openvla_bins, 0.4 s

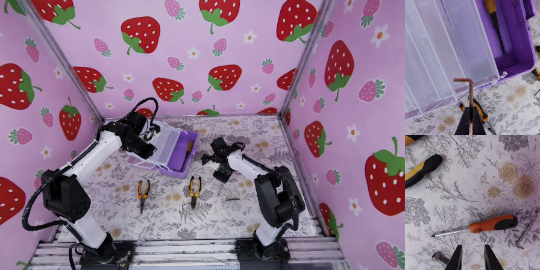R 93 190 905, -4 48 87, 54 -72 42, 27. L -236 84 874, 22 41 89, 82 41 -40, 4. Camera 900, -3 -63 -78

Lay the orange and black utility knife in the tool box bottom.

129 127 130 132 146 159 76 117 105 148 129 119 114 0
